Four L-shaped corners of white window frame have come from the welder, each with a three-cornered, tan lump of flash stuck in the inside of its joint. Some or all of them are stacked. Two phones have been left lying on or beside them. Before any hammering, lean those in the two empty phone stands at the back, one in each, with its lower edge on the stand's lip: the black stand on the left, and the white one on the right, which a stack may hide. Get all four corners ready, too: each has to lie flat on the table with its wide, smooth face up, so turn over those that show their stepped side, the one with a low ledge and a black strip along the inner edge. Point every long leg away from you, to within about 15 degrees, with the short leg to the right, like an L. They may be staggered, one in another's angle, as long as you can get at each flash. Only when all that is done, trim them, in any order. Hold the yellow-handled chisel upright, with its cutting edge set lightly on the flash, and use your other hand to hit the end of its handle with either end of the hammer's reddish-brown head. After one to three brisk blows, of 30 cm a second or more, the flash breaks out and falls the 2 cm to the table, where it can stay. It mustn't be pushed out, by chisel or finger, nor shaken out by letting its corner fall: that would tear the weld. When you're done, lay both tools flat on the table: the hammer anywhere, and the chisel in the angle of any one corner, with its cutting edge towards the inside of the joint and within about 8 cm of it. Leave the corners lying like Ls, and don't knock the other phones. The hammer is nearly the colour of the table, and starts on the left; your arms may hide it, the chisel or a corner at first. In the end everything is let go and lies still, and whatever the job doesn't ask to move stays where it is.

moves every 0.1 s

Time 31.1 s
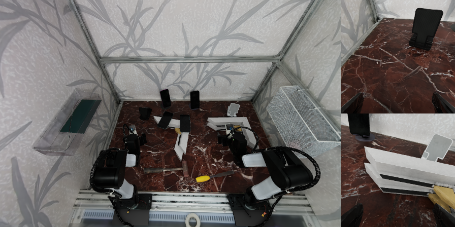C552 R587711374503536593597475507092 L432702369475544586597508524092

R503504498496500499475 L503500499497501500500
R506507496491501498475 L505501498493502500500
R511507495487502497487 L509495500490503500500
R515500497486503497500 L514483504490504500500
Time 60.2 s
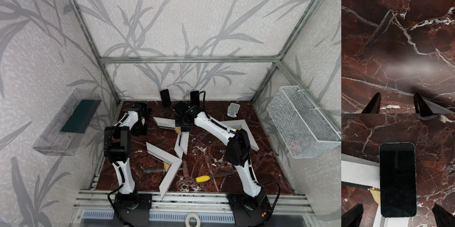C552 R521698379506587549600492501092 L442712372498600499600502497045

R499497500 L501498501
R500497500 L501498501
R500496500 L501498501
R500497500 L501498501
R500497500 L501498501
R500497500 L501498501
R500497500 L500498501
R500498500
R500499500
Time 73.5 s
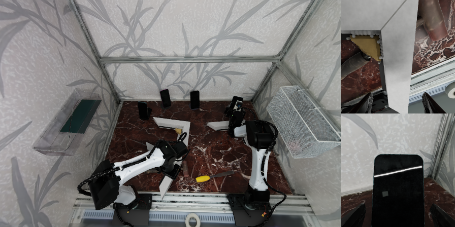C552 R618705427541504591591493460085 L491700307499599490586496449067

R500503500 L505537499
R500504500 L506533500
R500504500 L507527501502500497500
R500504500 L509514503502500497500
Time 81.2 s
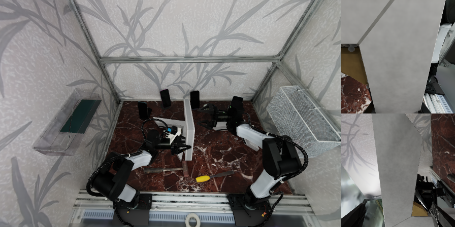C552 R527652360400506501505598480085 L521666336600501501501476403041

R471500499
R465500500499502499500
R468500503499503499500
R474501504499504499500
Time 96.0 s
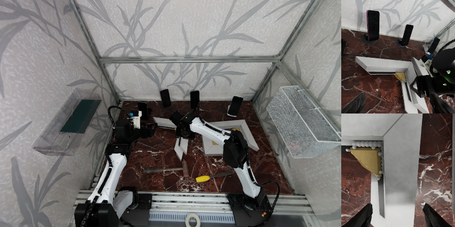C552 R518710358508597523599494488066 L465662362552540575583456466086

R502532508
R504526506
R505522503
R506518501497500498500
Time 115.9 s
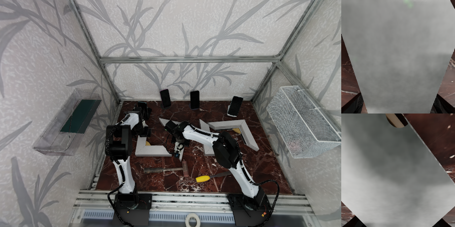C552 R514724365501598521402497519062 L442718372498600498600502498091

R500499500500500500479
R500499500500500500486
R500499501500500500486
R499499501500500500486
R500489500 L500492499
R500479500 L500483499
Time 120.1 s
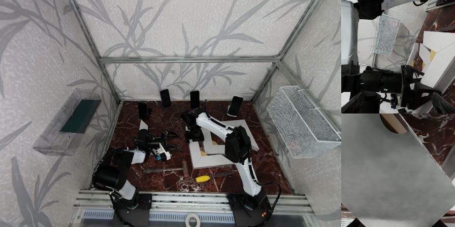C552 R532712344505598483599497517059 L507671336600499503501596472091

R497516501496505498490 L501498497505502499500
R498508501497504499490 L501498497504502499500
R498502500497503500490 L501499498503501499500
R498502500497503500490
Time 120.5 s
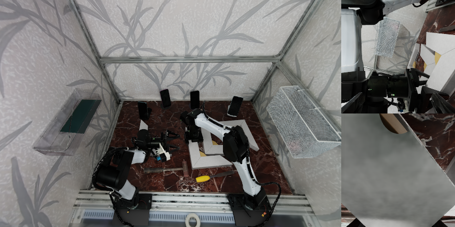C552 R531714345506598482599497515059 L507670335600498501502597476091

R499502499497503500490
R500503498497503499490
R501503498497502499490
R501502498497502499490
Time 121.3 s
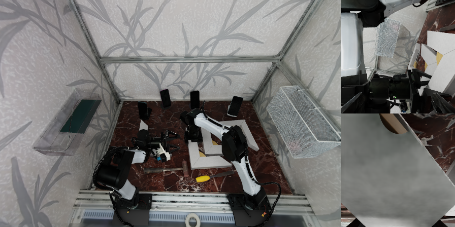C552 R531715344506598479599497513059 L507670335600498501502597477091

hold
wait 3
R500507501
R500513502
R501519502
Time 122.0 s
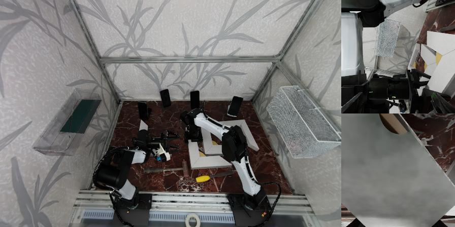C552 R531715345505598480599497513059 L507670335600498501502597477091

R501525502
R502528502
R502528502
R500524505502499501490
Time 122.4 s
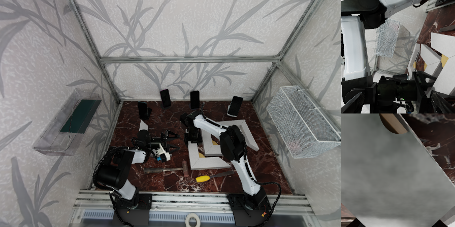C552 R531721345506598479599497512059 L507670335600498501502597477091

R499521506503499501490
R498519508503498502490
R498519508503498501490
R499517506503498501490
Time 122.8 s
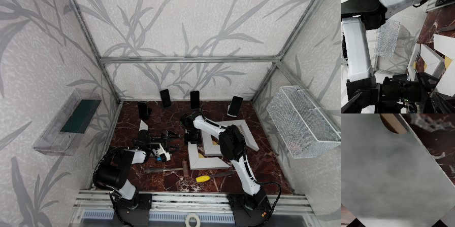C552 R531724346505598480599497512059 L507670335600498501502597477091

R498516506503498501490
R498514507504498501532
R498514507503498501532
R498514506503498501522
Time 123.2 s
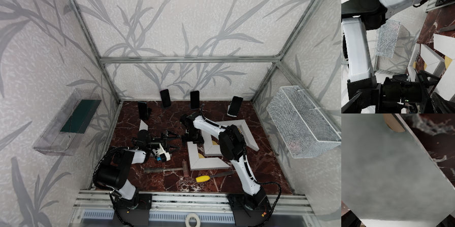C552 R530724346505598481599498512090 L507671335600498501502597476091

R500513505503498501500
R500512504
R501511502
R503503497499499499500
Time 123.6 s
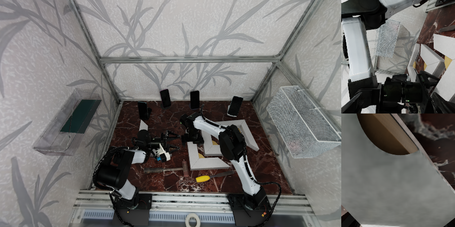C552 R530725347504598482599498512090 L507671335600498501502597476091

R504496492497500499500
R504487496
R503478499499500501500
R504465502500498502500
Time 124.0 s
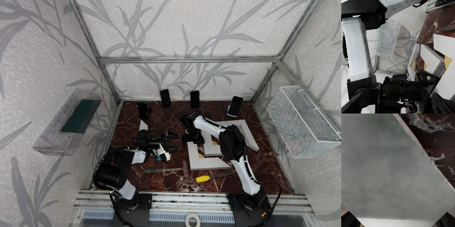C552 R531724346505598480599497512090 L507671335600498501502597476091

R501454508503497504500
R511449518505486505500
R523448524506475506500
R540461527505464504500
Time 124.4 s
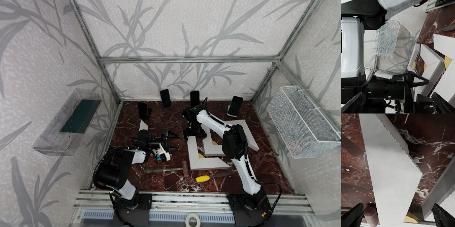C552 R533714351502598482598501520090 L507671335600498501502597476091

R552475528504458501500
R558485527503454499500
R558489529503453498500
R557492531503452498500
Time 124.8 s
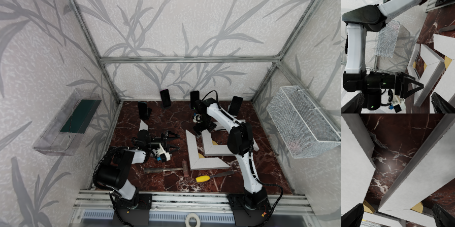C552 R554708362506599487581503558090 L507671335600498501502597476091

R556496532502452497500
R557499531501452496476
R557501531501452496476
R556499531501452496488
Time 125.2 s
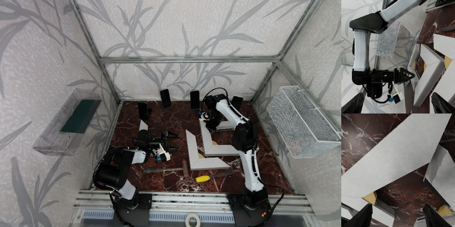C552 R574708373512599491551502586067 L507671335600498501502597476091

R555498534502452496500
R554498537503454496500
R553499538503455496500
R549499535503461496500
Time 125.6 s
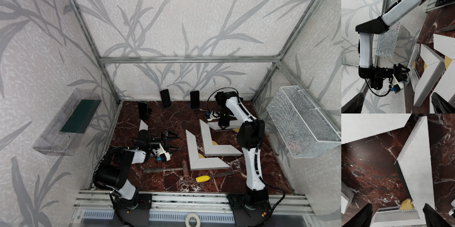C552 R593708384514599498513500599067 L507671335600498501502597476091

R544499533504466496500
R533499526504474496500
R524498522504480497500
R513498516503487497500
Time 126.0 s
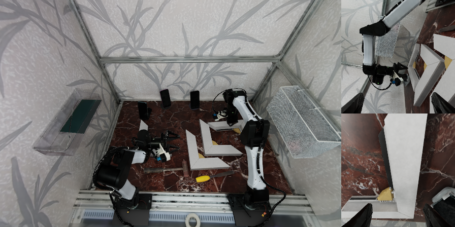C552 R604708392515599503491498600067 L507671335600498501502597476091

R506498512503491497500
R503498508502495497500
R502498507502497498500
R502498506502498498500
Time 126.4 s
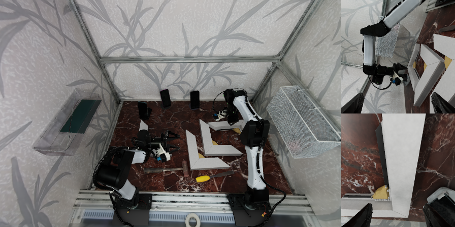C552 R604708393515599505486497599067 L507671335600498501502597476091

R502498505502498498500
R502498504
R501499504
R500499503
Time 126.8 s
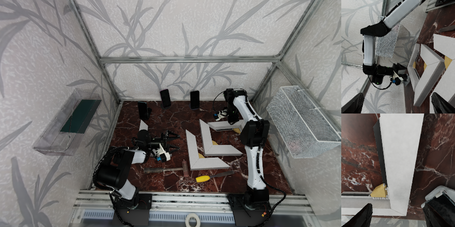C552 R605708394517598506485497599067 L507671335600498501502597476091

R500499502
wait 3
R502510502
R505519504501500500500
R508533501
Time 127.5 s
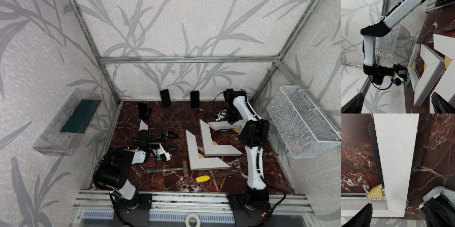C552 R605711395517598507484496599067 L507671335600498501502597476091

R511542498
R512534499
R511521505503500500500
R507507507504500500500
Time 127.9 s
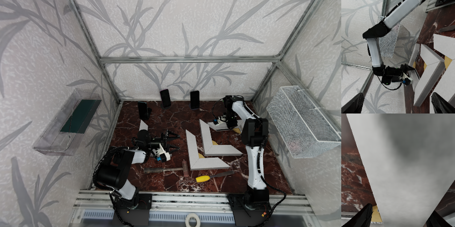C552 R608723393517598504484499599067 L507671335600498501502597476091

R504501505503500500500
R502501500
R502501497
R502501496
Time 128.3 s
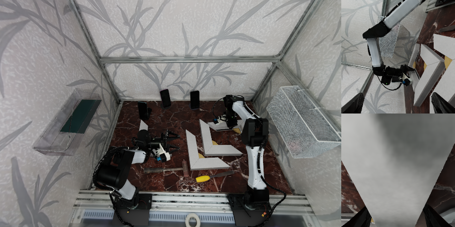C552 R608723396517598507484496599067 L507671335600498501502597476091

R503501495
R502500495
R502498497
R501496499
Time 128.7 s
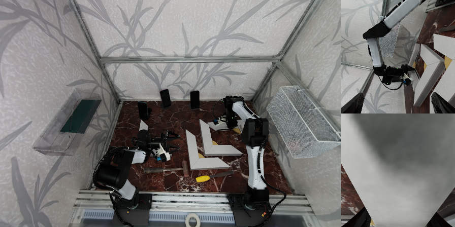C552 R609724395517598505484497599067 L507671335600498501502597476091

R501495500
R501495500
R500495501
R500495501
R500495501501500500460
R500495501501500500460
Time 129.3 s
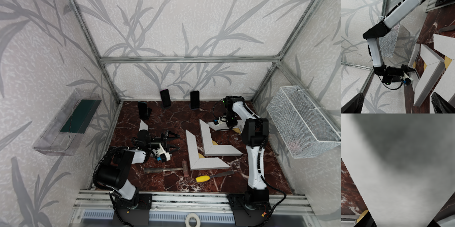C552 R609724394517598505484497599044 L507671335600498501502597476091

R500496501501500500479
R500496501501500500486
R500496500501500500486
R500496501501500500486
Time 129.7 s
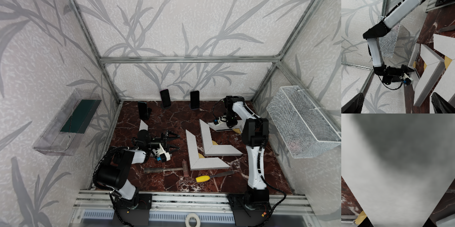C552 R609724394517598505484497599041 L507671335600498501502597476091

R500487501
R500477501502500500490
R500463500
R500450501504500500490
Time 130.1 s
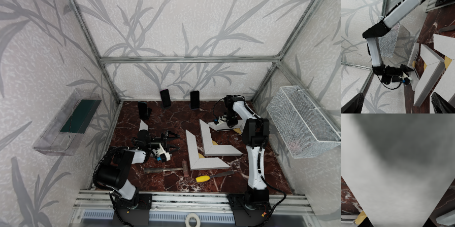C552 R609721394517598505484497599041 L507671335600498501502597476091

R498439499505501501490
R496436494505501502490
R485436478506504509490
R476439465508507515490
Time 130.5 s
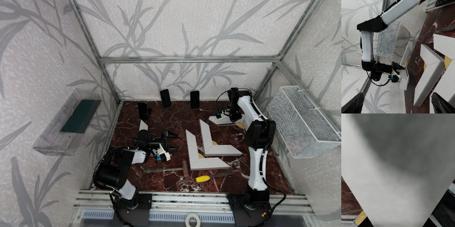C552 R607703392513598512486490598041 L507671335600498501502597476091

R463441452509510522490
R454443452511512528490
R446449460511513534490
R438456467510513539490
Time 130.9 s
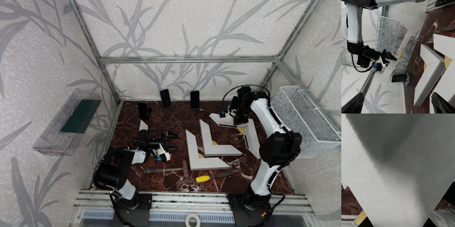C552 R597684374491597522501478598041 L507671335600498501502597476091

R433463477508511543490
R431466483506510545490
R430466491504508547490
R429465495503506548490
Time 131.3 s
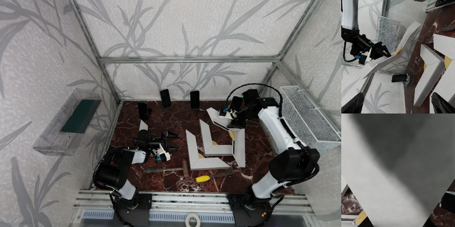C552 R579675364460587529520477595041 L507671335600498501502597476091

R428462497501502549490
R427458497500499550490
R425457501498495550490
R423457503497492550490
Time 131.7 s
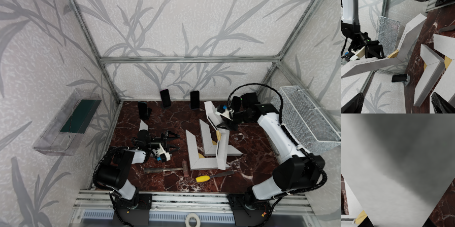C552 R559669361431566530530489595041 L507671335600498501502597476091

R424463508496490546490
R426468511496488543490
R430476514495486537490
R434484517494485533490
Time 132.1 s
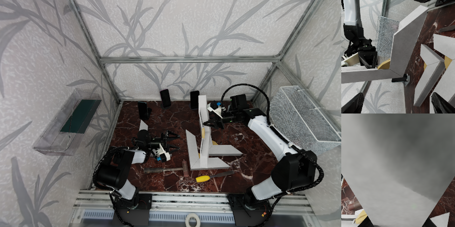C552 R538665362412543522526502597041 L507671335600498501502597476091

R439495517492483528490
R444501514491482525490
R453499510492483521490
R461493507494485518490
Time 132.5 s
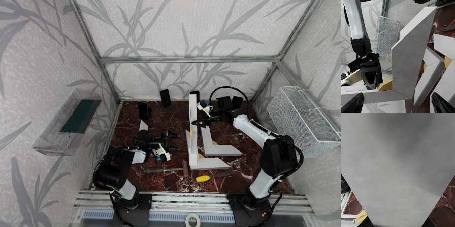C552 R523671366405531510516517597041 L507671335600498501502597476091

R474483503498488515490
R482476502502490513490
R487475500503491512490
R488478499503491511490
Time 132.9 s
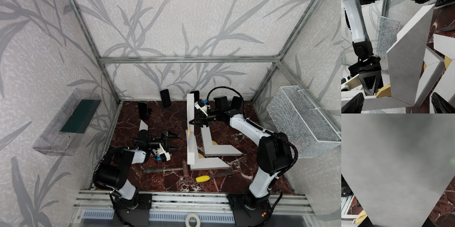C552 R520671367404527507513520597041 L507671335600498501502597476091

R489482499503491510490
R489483499502492509490
R490486498502492508490
R493490497501494506490
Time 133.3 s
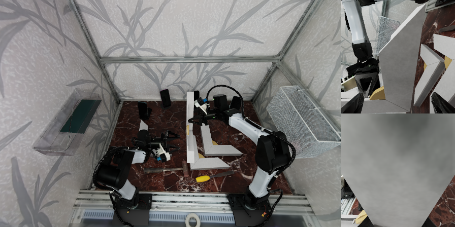C552 R517667367402522504508519598041 L507671335600498501502597476091

R496494496501495504490
R499497498501497502490
hold
hold
